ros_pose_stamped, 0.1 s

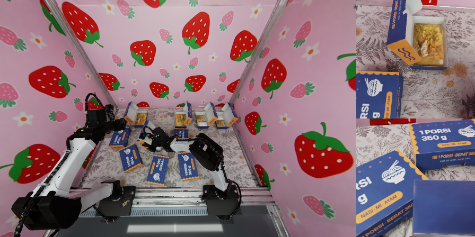R 266 179 112, 12 88 -46, 99 -13 0, 2. L 348 314 261, 76 2 -65, 6 -100 4, 74. Camera -73 -51 800, 64 -1 -77, -1 -100 0
right_pose: {position: {x: 0.2660, y: 0.1793, z: 0.1121}, orientation: {x: -0.640, y: -0.564, z: -0.393, w: 0.343}}
right_gripper: {position: 0.0020}
left_pose: {position: {x: 0.3482, y: 0.3143, z: 0.2608}, orientation: {x: 0.907, y: 0.034, z: 0.420, w: 0.004}}
left_gripper: {position: 0.0736}

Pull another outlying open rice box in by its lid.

right_pose: {position: {x: 0.2444, y: 0.1764, z: 0.1105}, orientation: {x: -0.648, y: -0.562, z: -0.387, w: 0.339}}
right_gripper: {position: 0.0000}
left_pose: {position: {x: 0.3474, y: 0.3143, z: 0.2599}, orientation: {x: 0.908, y: 0.034, z: 0.417, w: 0.004}}
left_gripper: {position: 0.0745}
